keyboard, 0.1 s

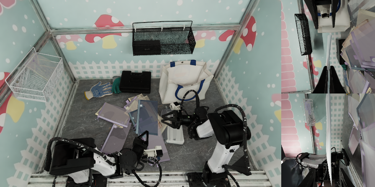R 119 724 422, -100 0 6, 0 100 -3, 40. L 21 724 339, 43 4 90, -8 100 -1, 2. Camera 886, -1 77 64, 100 1 0

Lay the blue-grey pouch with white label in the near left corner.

L> x2
